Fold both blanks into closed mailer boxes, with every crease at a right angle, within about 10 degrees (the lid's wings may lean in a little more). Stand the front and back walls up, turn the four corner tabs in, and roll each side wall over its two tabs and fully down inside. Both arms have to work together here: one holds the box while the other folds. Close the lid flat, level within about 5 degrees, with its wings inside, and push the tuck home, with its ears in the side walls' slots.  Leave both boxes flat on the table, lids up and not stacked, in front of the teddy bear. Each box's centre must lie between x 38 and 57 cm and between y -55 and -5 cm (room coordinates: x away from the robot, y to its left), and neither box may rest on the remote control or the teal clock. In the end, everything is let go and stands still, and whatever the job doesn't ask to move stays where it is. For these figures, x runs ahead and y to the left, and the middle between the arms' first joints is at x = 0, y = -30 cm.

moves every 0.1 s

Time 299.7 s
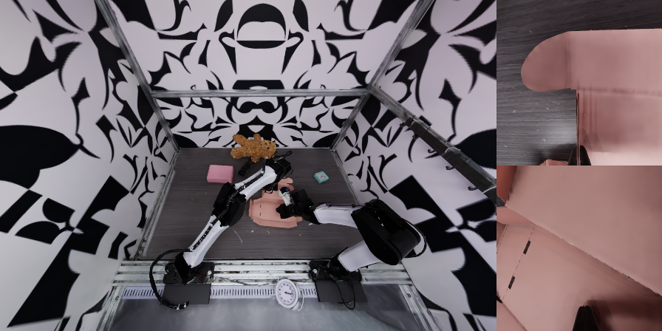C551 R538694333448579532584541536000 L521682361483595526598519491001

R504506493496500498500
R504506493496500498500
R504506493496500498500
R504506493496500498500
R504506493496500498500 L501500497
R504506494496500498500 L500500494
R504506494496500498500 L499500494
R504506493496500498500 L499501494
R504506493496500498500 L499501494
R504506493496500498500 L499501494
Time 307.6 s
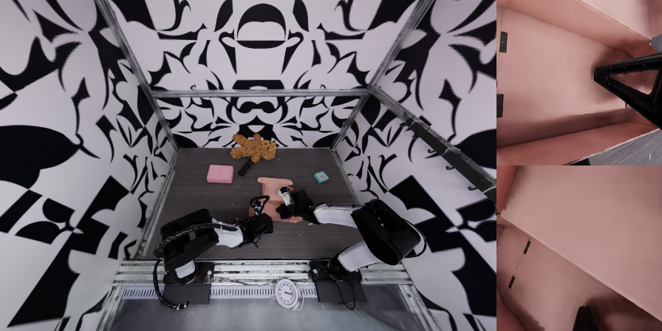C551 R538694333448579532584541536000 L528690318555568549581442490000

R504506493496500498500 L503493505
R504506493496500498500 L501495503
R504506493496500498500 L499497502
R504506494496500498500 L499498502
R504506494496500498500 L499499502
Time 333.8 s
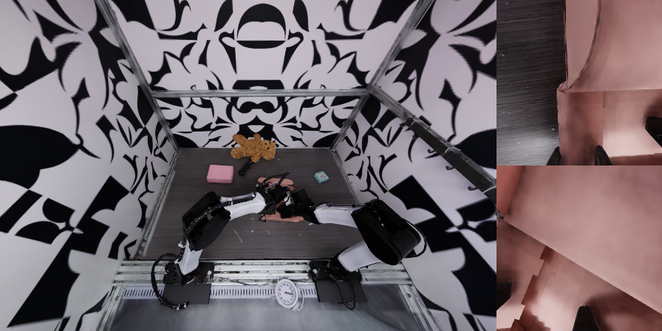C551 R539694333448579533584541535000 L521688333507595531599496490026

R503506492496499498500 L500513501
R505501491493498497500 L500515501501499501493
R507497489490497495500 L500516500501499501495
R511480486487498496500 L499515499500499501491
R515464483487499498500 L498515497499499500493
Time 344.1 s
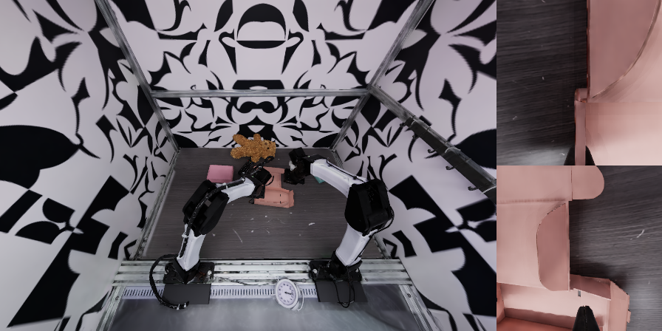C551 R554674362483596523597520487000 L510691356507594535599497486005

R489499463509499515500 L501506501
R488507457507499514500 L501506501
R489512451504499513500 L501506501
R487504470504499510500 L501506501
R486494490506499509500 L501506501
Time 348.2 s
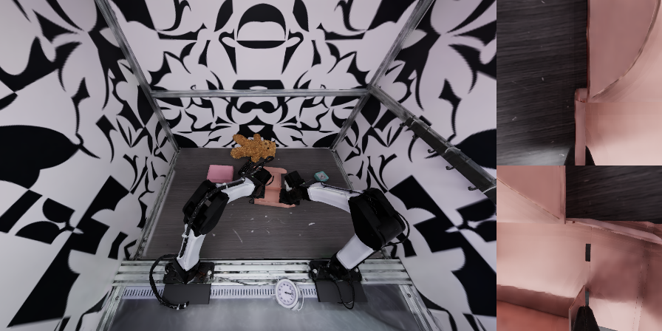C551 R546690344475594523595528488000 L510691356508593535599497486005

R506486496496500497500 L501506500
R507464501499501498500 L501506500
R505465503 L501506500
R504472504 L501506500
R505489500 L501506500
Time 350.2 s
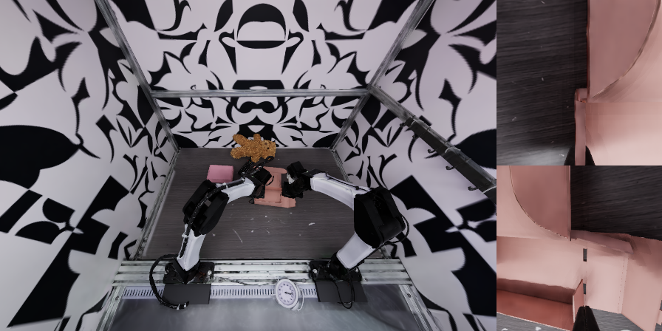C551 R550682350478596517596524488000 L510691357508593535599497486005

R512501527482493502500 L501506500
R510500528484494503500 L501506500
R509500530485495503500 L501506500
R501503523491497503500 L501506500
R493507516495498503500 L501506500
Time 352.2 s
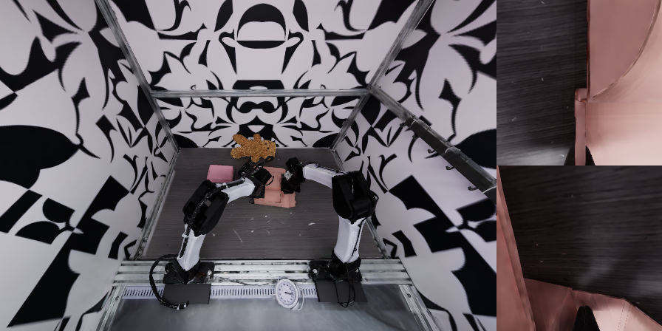C551 R551693357475597503596525488002 L510691357508593535599497486005

R510447470515505514520 L501506500
R511449472513505513515 L501506500
R503461492511504510500 L501506500
R494485505506501507500 L501506500
R493503498499500504500 L501506500
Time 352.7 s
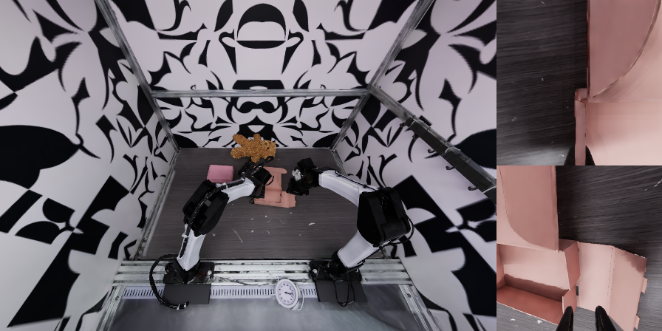C551 R554679351468593518593535489019 L510691357508593535599497486005

R494504495498500504500 L501506500
R495504495498500503500 L501506500
R496504495498500503500 L500506500
R497503496 L501506500
R499502497 L501506500
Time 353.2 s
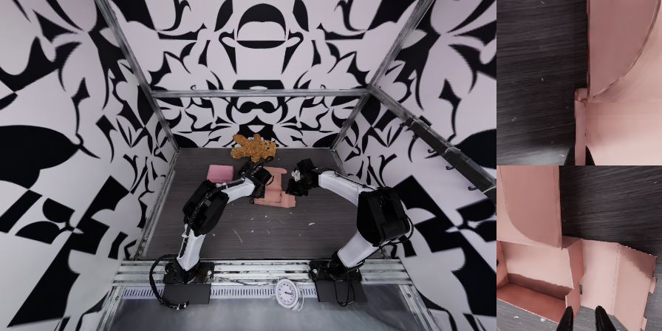C551 R553680351465592516592537488019 L510691357508593535599497486005

R499501499 L500506500
L501506500
L501506500
L501506500
R503491498504497514521 L501506500
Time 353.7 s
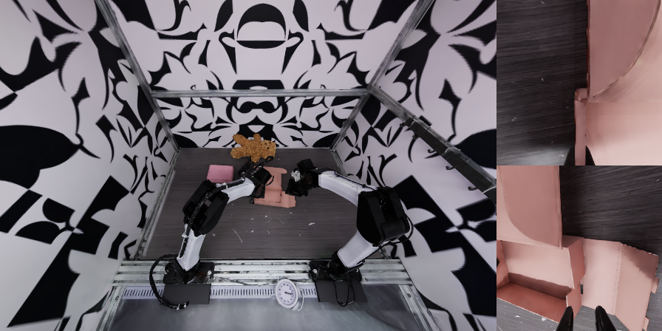C551 R553680350463592516591539488024 L510691357508593535599497486005

R506482496507494528521 L500506500
R518477494510495534531 L501506500
R522466500515496535521 L501506500
R519483504515496528511 L501506500
R517504505513496521500 L501506500
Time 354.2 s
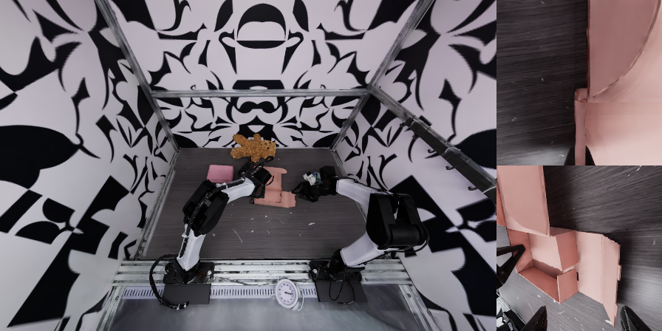C551 R564679348436573522573568487059 L510691357508593535599497486005

R508517503508496513500 L500506500
R502521503504497507500 L501506500
R496516504504498505500 L500506500
R495512506505498504500 L500506500
R490508504504499504500 L501506500
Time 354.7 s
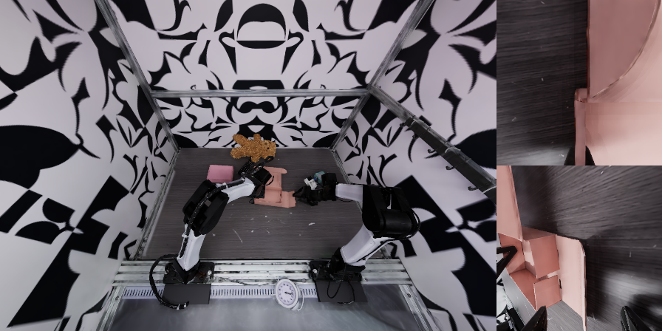C551 R566688348430568523567573488059 L510691357508593535599497486005

R485503504502499505500 L501506500
R481498504502499505500 L500506500
R478499503501499505500 L501506500
R479499503501499506500 L501506500
R480499502500499506500 L501506500
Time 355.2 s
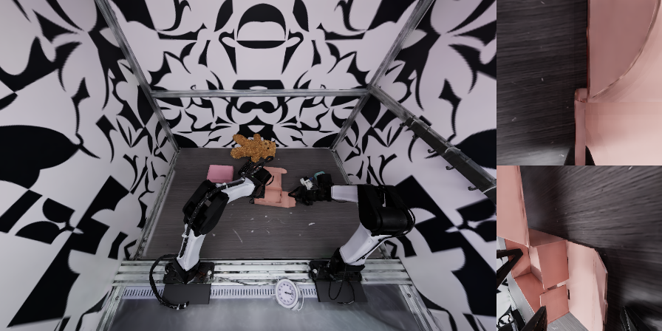C551 R560689349427564524564576491059 L510691357508593535599497486005

R480501500499499505500 L500506500
R479502497499498504500 L501506500
R485502496498498503500 L501506500
R491502497 L500506500
R497502497 L501506500
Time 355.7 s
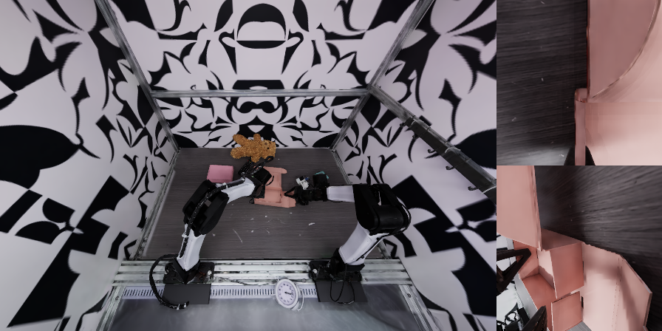C551 R554689350424561524561579492059 L510691357508593535599497486005

R498503497 L501506500
R498503497 L501506500
R498502497 L501506500
R498503497 L500506500
R498502497 L500506500
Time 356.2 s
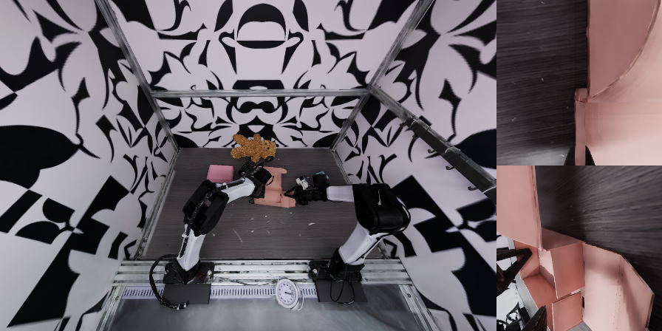C551 R554689350424560523560579491059 L510691357508593535599497486005

R499503498 L501506500
R499503498 L501506500
R500502498 L500506500
R500503498 L501506500
R497504499498501498500 L500506500
R493506500497502497500 L500506500
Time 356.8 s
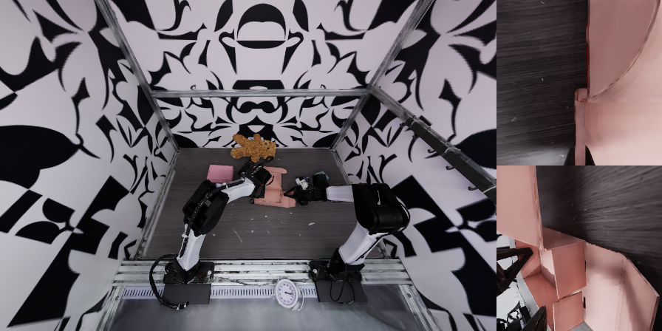C551 R554689349423560523560580492059 L510691357508593535599497486005

R494503498496503492500 L501506500
R494501496496503488500 L501506500
R492497496496503482500 L501506499
R490493496496503479500 L501506499
R487488496496503477500 L501506499
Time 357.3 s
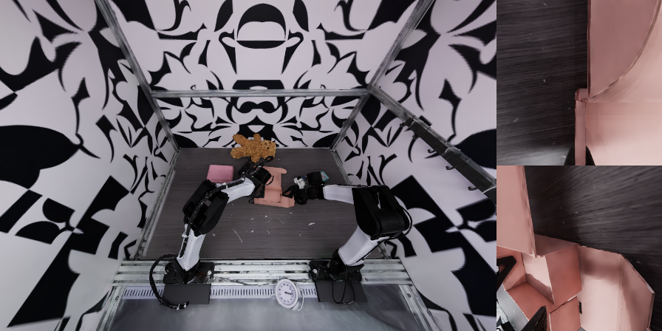C551 R552690350438575523574566486059 L510691357507593535599497486005

R484483497497503478500 L502506499
R479478497498501481500 L502506498498499498500
R475474499500499485500 L503506498498498498500
R475461502502498494500 L503506498498497497500
R474451504504497503500 L504506498498497497500
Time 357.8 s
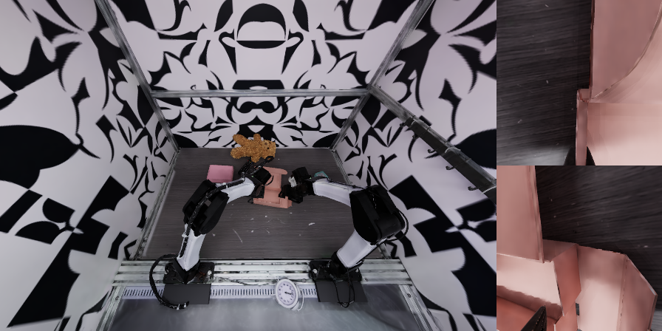C551 R549689349464591519590539483060 L509691357506593535599499485005

R474447505507498510500 L504506498498497497500
R475446507510499513500 L504506498498497497500
R478456509509500512494 L504506498498497497500
R484465513509501509494 L503506498497497497500
R484472517510503507488 L503506497497498498500
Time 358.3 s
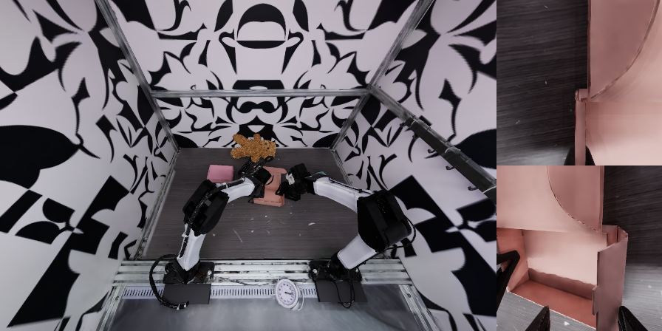C551 R543680348458588521588545485054 L510691357507593536599498486005

R480473521513504507491 L503506497497498498500
R479479523516505505481 L502506497497498498500
R482487524517506502486 L503506497497498498500
R490499520516506498476 L502506497497498498500
R498509517514506494483 L502506497497498498500
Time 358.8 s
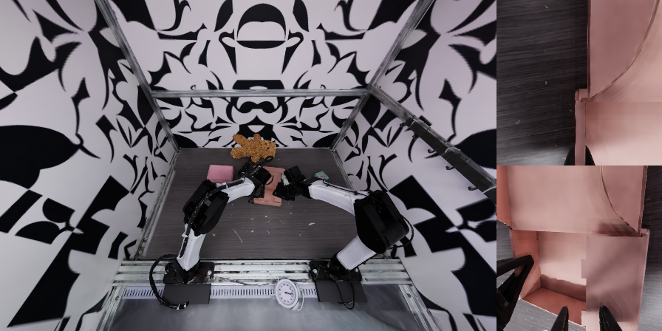C551 R536682349459587528588545487021 L510691357507593536599498486005

R506515514511505492483 L502506497497499498500
R510517512508504490491 L502506497497499498500
R508509513507503492495 L502506497497499498500
R503502513507502495500 L502506497497499498500
R500495514508501498500 L502506497497499498500
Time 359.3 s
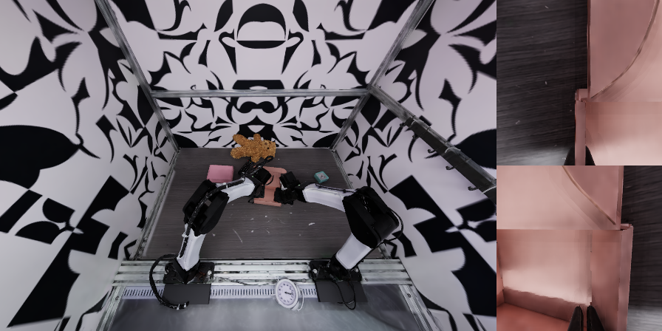C551 R538691347470591529593535486006 L510691357507593536599498486005

R500490514508501500500 L502506497497499498500
R500489515508501501500 L502506497497499498500
R500489514507501501500 L502506497497499498500
R500489514507501501500 L502506497497499498500
R500489514507501501500 L502506497497499498500
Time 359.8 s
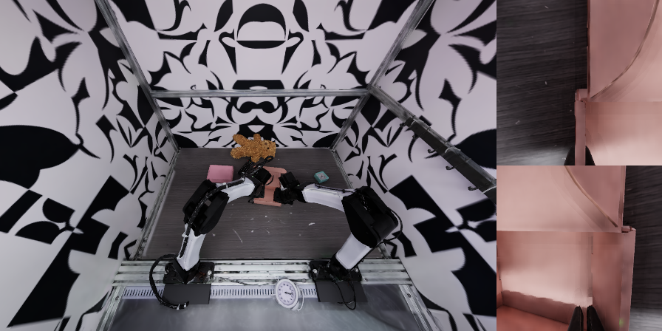C551 R538691348471591530593534486006 L510691357507593536599498486005

R500489513506501501500 L502506497497499498500
R500490510505501501500 L502506497497499498500
R499491507504501501500 L502506497497499498500
R499492506503500501500 L502506497497499498500
R499493504 L502506497497499498500
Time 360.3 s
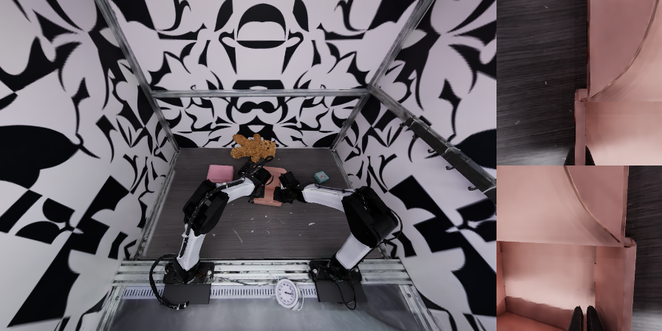C551 R538690350471590533593534488006 L510691357507593536599498486005

R499493503 L502506497497499498500
R499494503 L502506497497499499500
R499495502 L502506497497499498500
R499497502 L502506497497499498500
R499498502 L502506497497499499500
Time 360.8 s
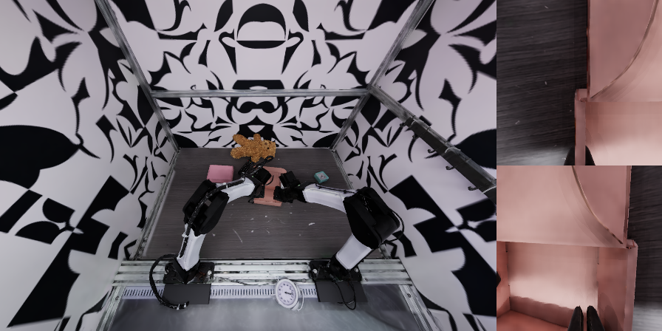C551 R538689350471589534593535488006 L510691357507593536599498486005

R500499501 L502506497497499499500
R500499501 L502506497497499498500
L502506497497499498500
L502506497497499499500
L502506497497499499500
R506493496497502492500 L502506497497499498500
R512486493495504484500 L502506497497499498500
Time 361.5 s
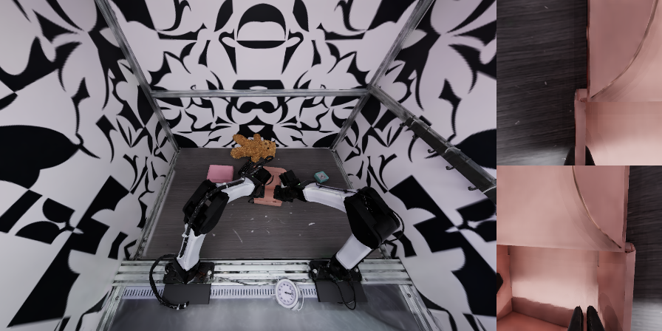C551 R538687351473590535594533487006 L510691357507593536599498486005

R513476495497503485522 L502506497497499499521
R513473493498501489522 L502506497497499499521
R519485491498501492531 L497492492494501501515
R522495493499501494519 L494471489493504503500
R519508494498501494514 L500453492494504497500
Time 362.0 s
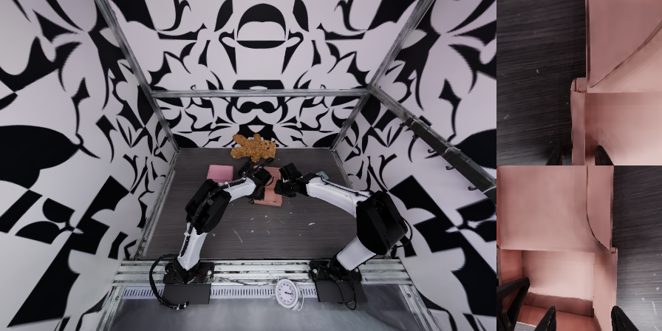C551 R541676353480590538596526487045 L510693355506596528599498485027

R516517495498502493500 L506438499498503490500
R511526493497502491500 L510434506501503478500
R508533492496501490500 L514431511503503468500
R505536492496501489489 L491449496504500468483
R502539490495501489489 L468471478504498472483
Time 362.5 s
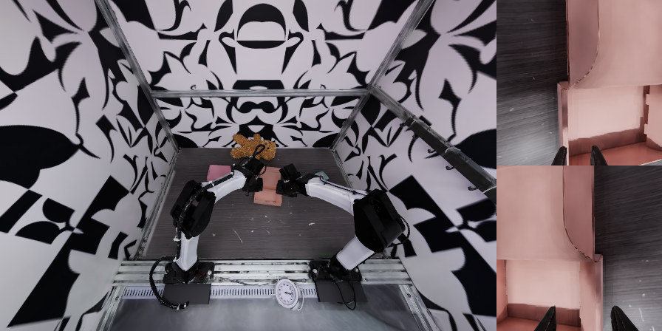C551 R544680354487591538597520485041 L509679355530592526595473487016

R501536490495501488484 L471485474503499482490
R502533491496501487490 L492480491505500487500
R504531493496501488489 L512473509509502489500
R505529495497501489494 L512475508508502492500
R506526496497502491492 L507479505506501495500
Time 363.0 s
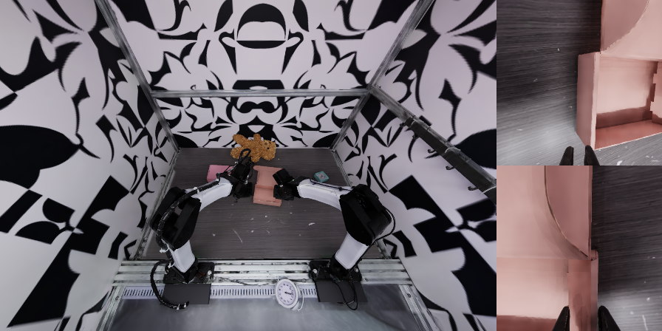C551 R544688352497594535599509486023 L502679351538589526592463490011

R505521496498501493494 L505480503505501496500
R504517496498501495492 L504482502505501496500
R504516496498501496495 L503485502504501497500
R505517494497501496493 L502492501
R506517493497501496495
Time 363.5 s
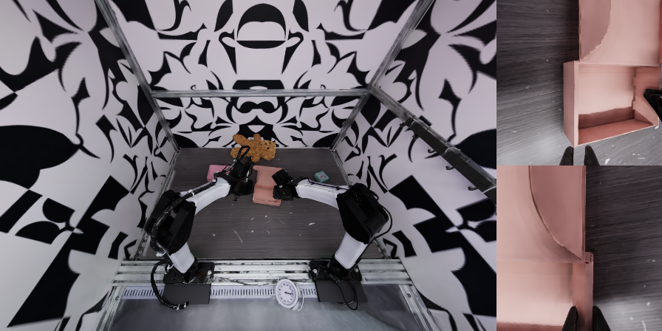C551 R544689352498593536599507486011 L503674352542586530591460487011

R506517493497501496494 L500504499
R507517493497501496500 L500504499
R507517492497501496500 L500504499
R506517492496501496500 L500504499
R506517491496501496500 L500504499
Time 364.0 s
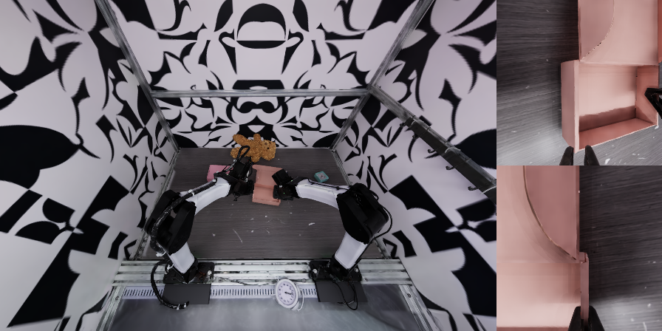C551 R544689353498593536599508486005 L503674352542586530591460487011

R506517491496501496500 L500503499
R506516492496501496500 L500503499
R507516492496501496500 L500503499
R507516492496501496500 L499503499
R507516492496501496500 L499503499
R507516492496501496500 L499503499
R507516492496501496500 L499503499
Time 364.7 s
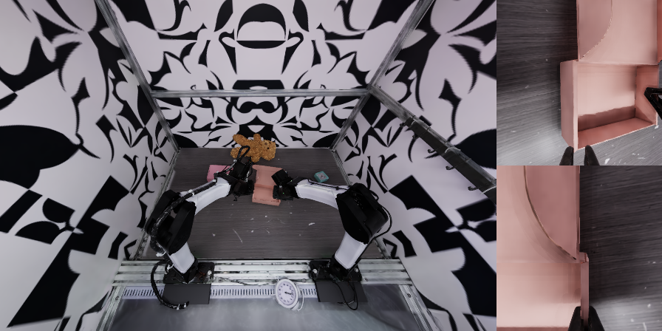C551 R544689353499593536599507486005 L503674352542586530591460487011

R506516492496501497500 L499503499
R506516492496501497500 L499503499
R506516491496501497500 L499503499
R506516491496501497500 L499502499
R506516491496501497500
R506516491495501497500
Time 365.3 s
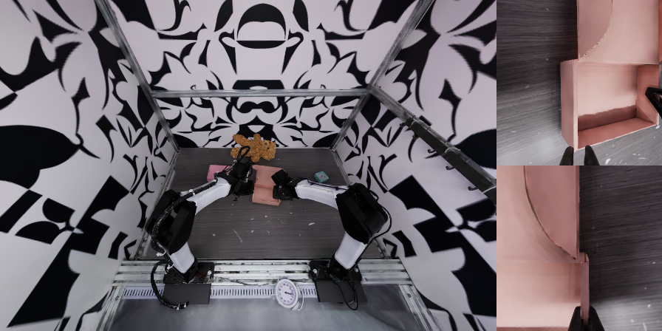C551 R544689353499593537599506486005 L503674352542586530591460487011

R506515491495501497500
R506515491495501497500
R506516491495501497500
R506515491495501497500
R506515491495500497500
R504510492496500498517
R503504494497500499517
R503491489494500498514
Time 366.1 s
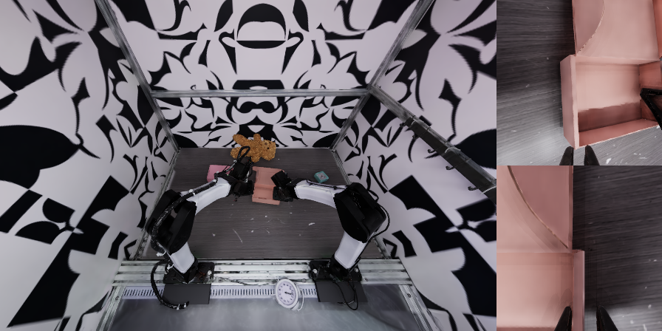C551 R544691352500593535599505486021 L503674351542586529591460487011

R501475486492499497505
R493459493495498505500
R485446502500497514500
R486447503503495526500 L505501496503515503500
R491452502505494534500 L510502491507529506500
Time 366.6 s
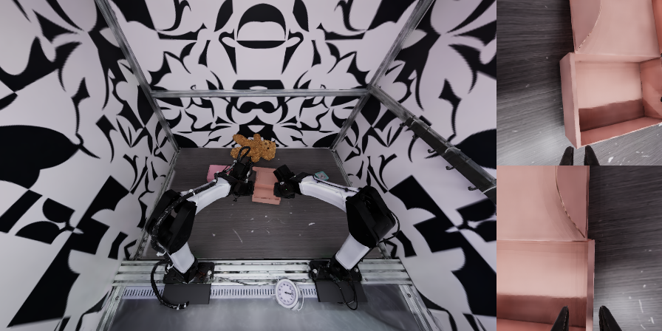C551 R542682351493594532599511487025 L503675351542586529591461485011

R507466507504493535487 L514502490508535507507
R516479510502492533487 L517498492508536506507
R520482521504492532480 L519492496509535504507
R521480526506493532487 L519490497509534503500
R514483532511494531500 L518491496509535504506
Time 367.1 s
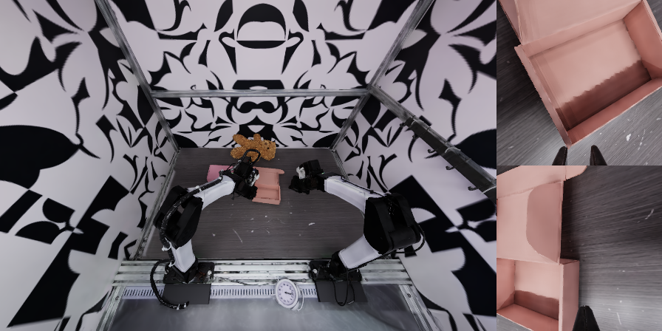C551 R557676359459584537586549484000 L508678347543589516578472444020

R508489536515496529500 L518493494509537504500
R503498535515497528500 L517495491509540505506
R503498536516498527500 L515496489509542506500
R502507534512500525500 L518496486510554508510
R500518530507501522500 L521497483512564510508
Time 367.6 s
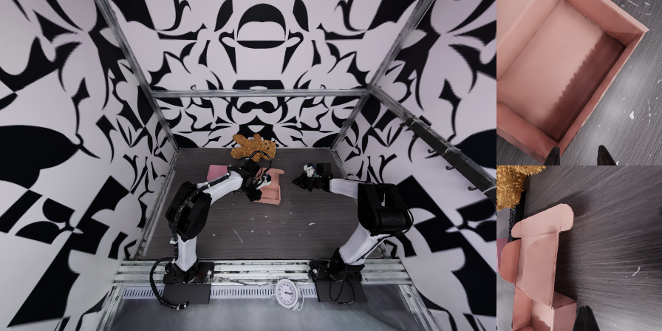C551 R564683371441566547569572486000 L514678344539592503540486409033

R494512518505499517500 L529495488514566509511
R492499510505498512500 L533495490514564508507
R492484507507497508500 L525508497511541504500
R493480507507497506500 L515521504507518500500
R494483504505497505500 L501532503502505501490
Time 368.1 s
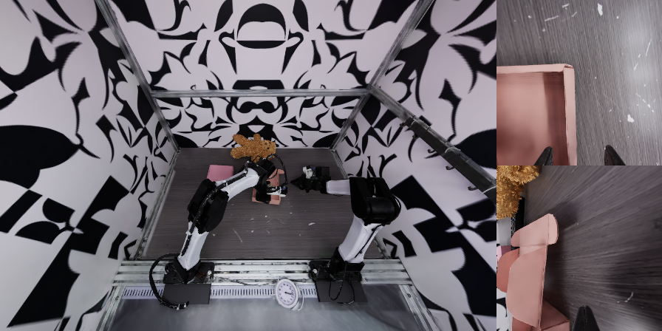C551 R564689374437560549562577486000 L526680341534594493484499401041

R495485503504497505500 L499536504501500501490
R496487502504497504500 L497531503500499501478
R498489502503498502500 L496524501500499501483
R499491502 L498512504501499500476
R500493502 L500504505501499500484
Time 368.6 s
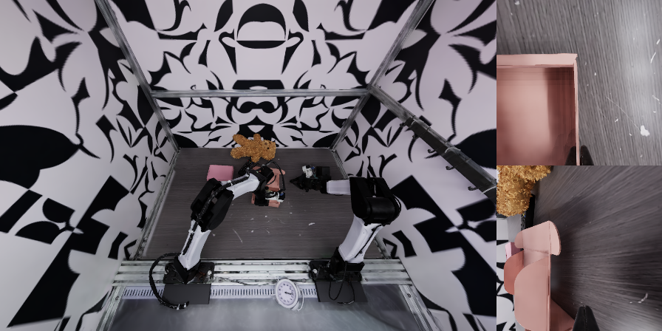C551 R563686374433556548559580489000 L524691340532594492483497402003

R500494502 L500502505
R501495502 L499502504
R501497502 L499502504
L499502504
L499502504
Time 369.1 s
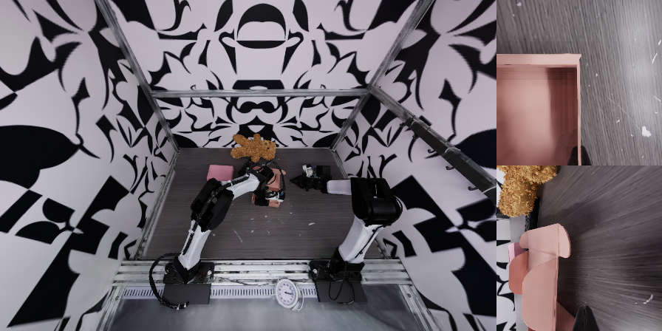C551 R562685374433555549559580490000 L524691340532594492483498402001

L499502504
L499502504
R501502499 L499502503
L499502503
L499502503
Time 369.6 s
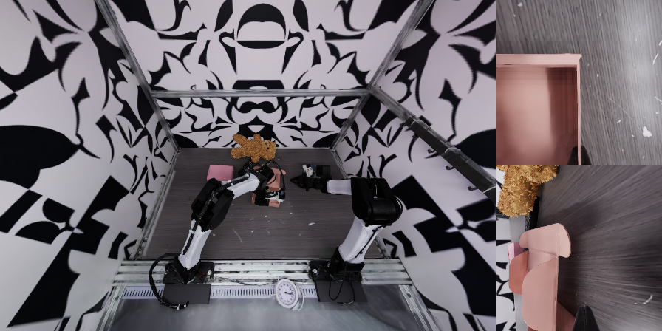C551 R563685374433556549559580490000 L525691340532594492483497402001

L499501503
L499501502
L499501502
L499501502
R489504502504504503500 L499501502
R479507503507507506500 L498501502
R470513501506508507500 L499501502
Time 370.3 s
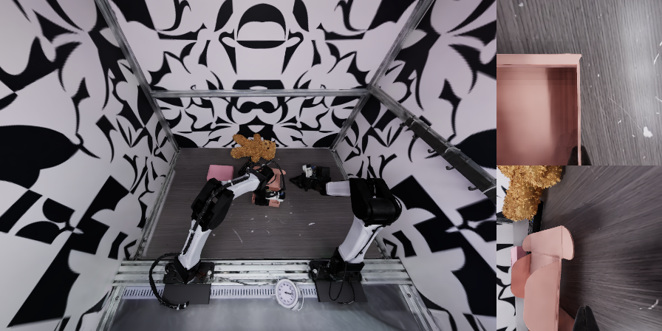C551 R562685375433553552558581491000 L525691341532594492483497402001

R464518499502506508500 L499501502
R465518502500505506500 L499501502
R469518501498504505500 L499501502
R469516498496500505500 L499501501
R468517495494497505500 L499501501
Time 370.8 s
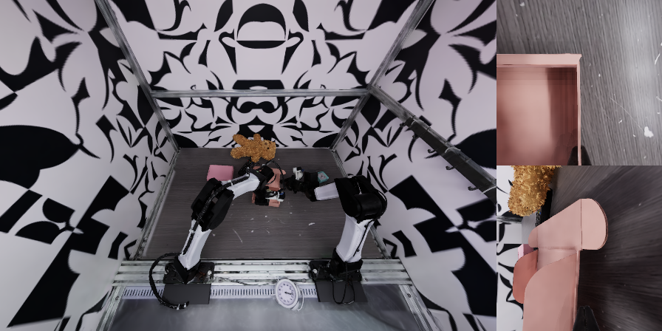C551 R547688374431548554552585492000 L525691341532594492483497402001

R476510492490489509500 L499501501
R482500490488482514500 L499501501
R488488488487478517500
R491481484487474518500 L500501497
R490481478489475517500 L501501494
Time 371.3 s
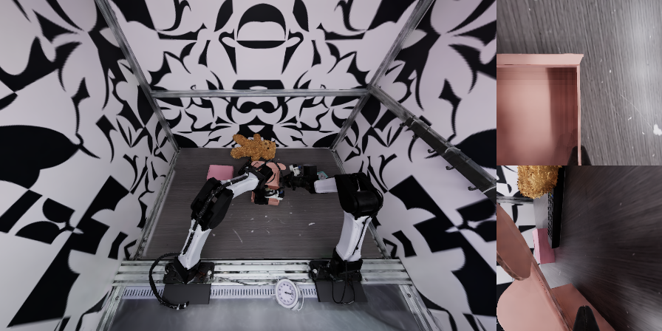C551 R543683375417542536542591492000 L524691343532594494485499401001

R489484474490475515500 L501501494
R489493468489478512500 L501501494
R490497468489480509500 L501501494
R491499474490484506500 L501501494
R492500480492487505500 L501501494
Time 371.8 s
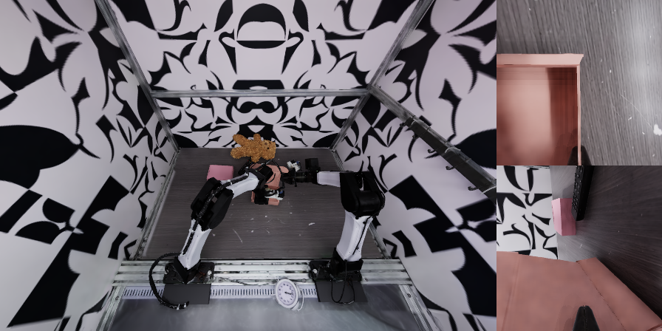C551 R542675372408535517535594497000 L524691343532594494485499401001

R493505483493491504500 L500501495
R494510484492493503500 L499501496
R495514485492495503500 L499501496
R495513488493496503500 L499501496
R495513490493497503500 L499501496
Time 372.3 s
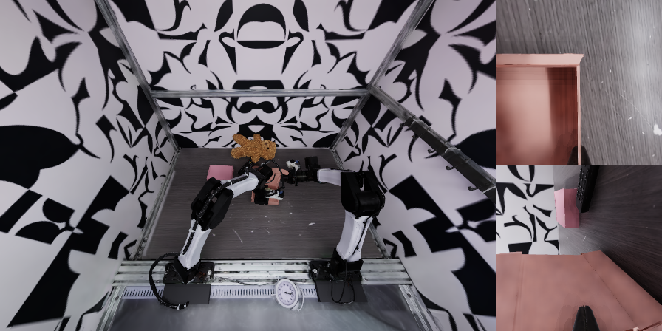C551 R541673370407534513534594498000 L524691343532594494485499401001

R495513490493497503500 L499501496
R497512492494498502500 L499501496
R497507494496498502500 L499501496
R498502496 L499501496
R498500497 L499501496
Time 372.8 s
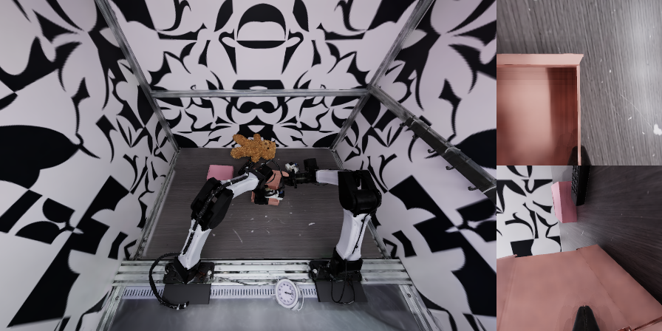C551 R541676368406532509532595494000 L524691343532594494485499401001

R498500498 L499501496
L499501496
L499501496
L499501496
L499501496
L499501497
L500501498
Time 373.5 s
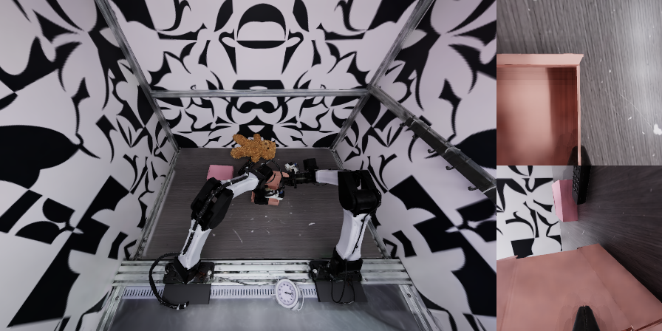C551 R540676368406532509532595494000 L524691343532594494485499401001

L501500500500500499499
L501500500500500499521
L501500500500500499521
L501499500500500499516
R502501501 L502494501
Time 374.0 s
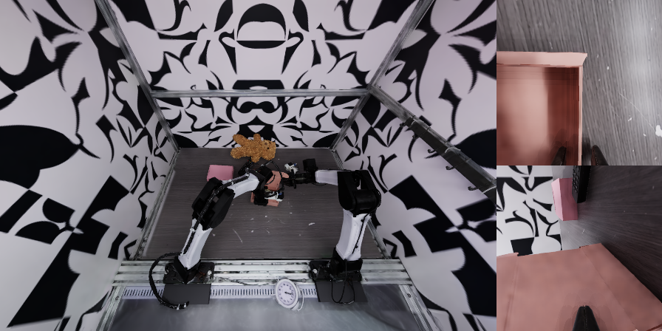C551 R540676367406532508532595494000 L523694342531595492484497401021

R502501501 L503491502
R502500501 L503491503
R502500501 L497476498499500500500
R502500502 L491461493496502502500
L499448499498497499500
L510437508502493494500
